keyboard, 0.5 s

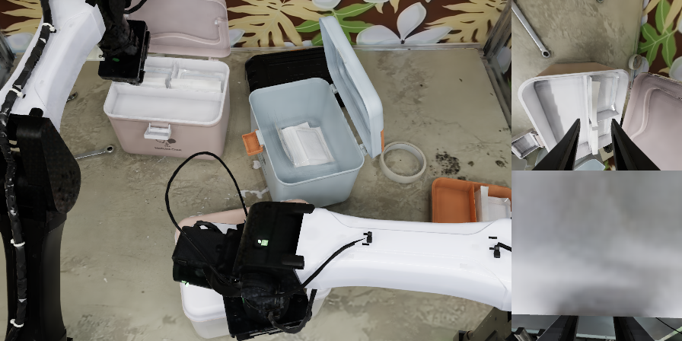R 15 657 172, 1 100 -4, 98 0 22, 42. L -211 616 607, 3 93 36, 9 -36 93, 42. Camera 789, 0 84 54, 100 0 0

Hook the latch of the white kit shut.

R> f3 w1 i10 j2 x11 L> x1
